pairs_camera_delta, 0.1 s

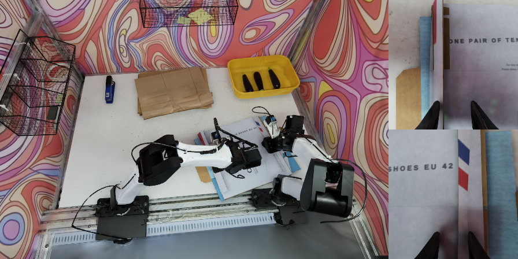R 325 59 985, -21 5 98, 94 -26 22, 35. L 102 121 922, -13 1 99, 94 -31 13, 36. Camera 918, 0 -50 -87

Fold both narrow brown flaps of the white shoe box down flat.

R: position x=-1 y=+9 z=+0 rotation rx=-2.0 ry=-0.3 rz=+0.1 grip=+1 | L: position x=+14 y=+5 z=+17 rotation rx=-0.4 ry=+0.2 rz=-0.1 grip=+1
